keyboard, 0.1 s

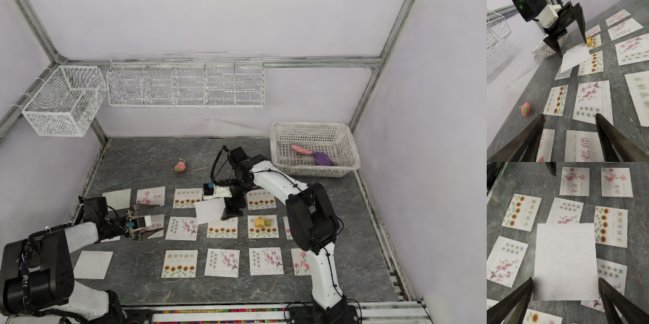R -69 795 443, -56 81 -16, -23 3 97, 88. L -286 791 397, 84 33 42, 21 52 -83, 72. Camera 883, 1 78 63, 100 -1 0

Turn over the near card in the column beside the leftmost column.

R> x3 L> d12 f1 w1 i7 e3 j1
